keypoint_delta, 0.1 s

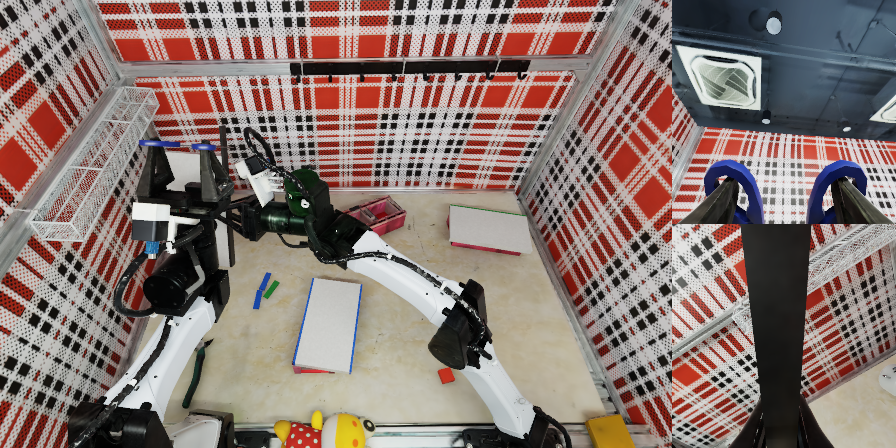R -221 511 451, -98 5 17, 17 50 85, 16. L -213 309 387, 5 -92 40, 99 -1 -12, 65. Camera 890, -1 77 63, 100 1 0

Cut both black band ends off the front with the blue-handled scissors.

R496473480502495506495479480 L500500500496500500505499499
